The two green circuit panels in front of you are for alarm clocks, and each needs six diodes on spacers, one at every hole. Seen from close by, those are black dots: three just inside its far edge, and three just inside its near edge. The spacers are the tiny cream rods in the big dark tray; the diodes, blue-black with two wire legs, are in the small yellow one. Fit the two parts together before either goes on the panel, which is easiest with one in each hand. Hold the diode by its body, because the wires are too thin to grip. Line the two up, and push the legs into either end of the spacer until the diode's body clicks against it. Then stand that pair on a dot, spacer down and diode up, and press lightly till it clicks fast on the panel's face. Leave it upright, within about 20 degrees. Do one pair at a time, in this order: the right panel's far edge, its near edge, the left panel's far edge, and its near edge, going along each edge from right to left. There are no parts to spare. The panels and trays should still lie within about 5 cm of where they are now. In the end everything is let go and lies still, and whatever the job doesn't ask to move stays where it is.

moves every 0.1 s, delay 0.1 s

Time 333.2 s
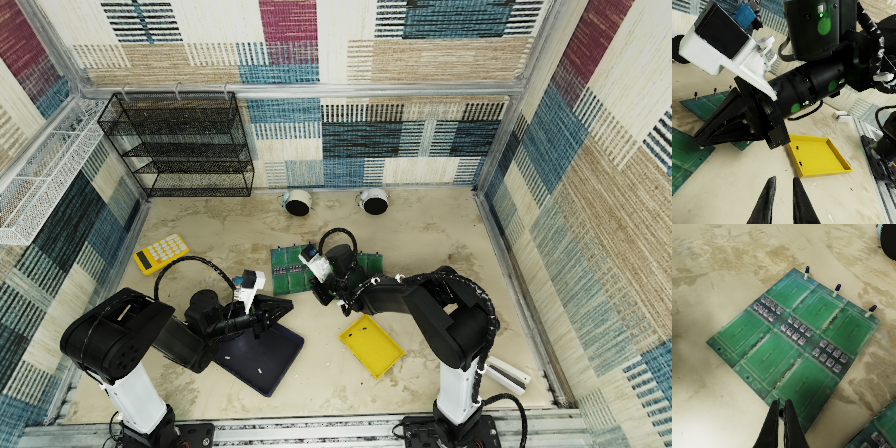C551 R480710372442565549564500577004 L470693346595508530531459414012

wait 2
R500506498498499499500
R500510497497499498500
R500513496496499498500
R500514497496499498500
R499512498497499499500
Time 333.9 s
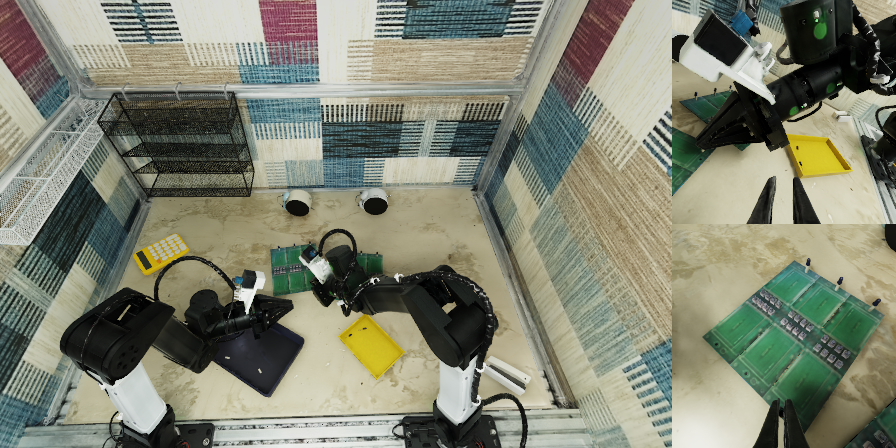C551 R481713371443567548564500577004 L470693346595508530531459414012

R498510499
R499510499498500499500
R500512498497500498500
R500511498497500498500
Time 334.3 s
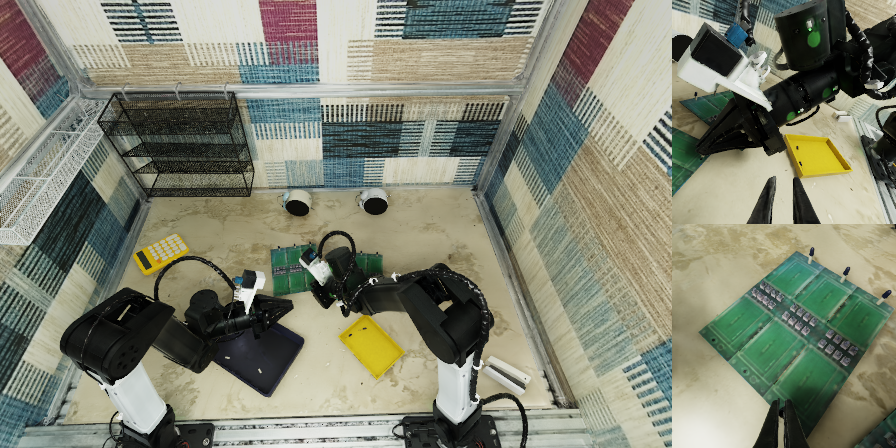C551 R481715371443568547564500577004 L470693346595508530531459414012

R500508498
R500508498
R500506498
R500504499
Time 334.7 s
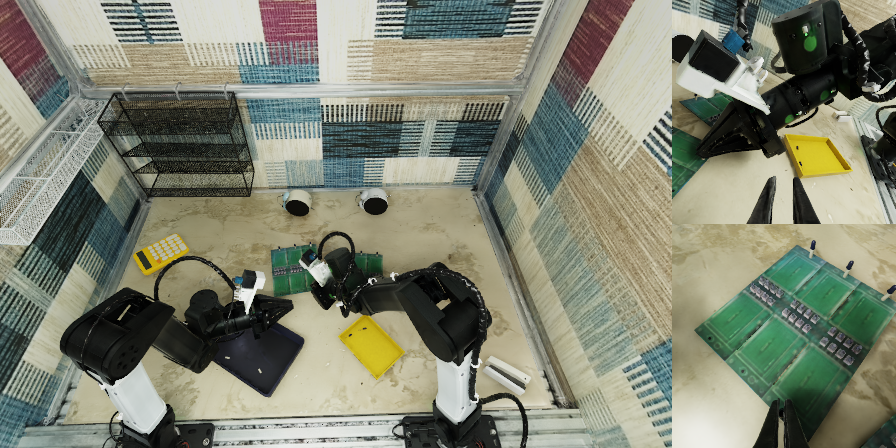C551 R481716371444568546564501577004 L470693346595508530531459414012

R500505499
R500504499
R500504499
R500504499
R500504499
